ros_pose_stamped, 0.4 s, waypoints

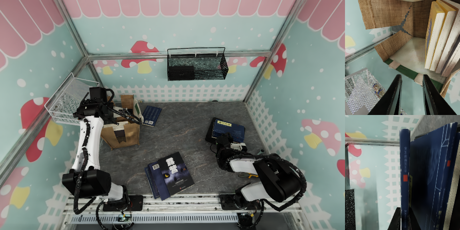R 343 -297 124, 85 -48 -24, -24 6 -97, 9. L 368 367 298, 59 15 -80, -79 -13 -60, 27. Camera -129 47 890, 64 0 -77, -1 -100 0
right_pose: {position: {x: 0.3429, y: -0.2974, z: 0.1239}, orientation: {x: -0.420, y: 0.666, z: -0.542, w: 0.293}}
right_gripper: {position: 0.0092}
left_pose: {position: {x: 0.3679, y: 0.3666, z: 0.2981}, orientation: {x: -0.728, y: 0.607, z: -0.188, w: 0.257}}
left_gripper: {position: 0.0268}

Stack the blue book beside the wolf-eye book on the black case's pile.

right_pose: {position: {x: 0.3451, y: -0.2976, z: 0.1109}, orientation: {x: -0.403, y: 0.667, z: -0.549, w: 0.303}}
right_gripper: {position: 0.0399}
left_pose: {position: {x: 0.3679, y: 0.3667, z: 0.2983}, orientation: {x: -0.728, y: 0.606, z: -0.188, w: 0.257}}
left_gripper: {position: 0.0274}
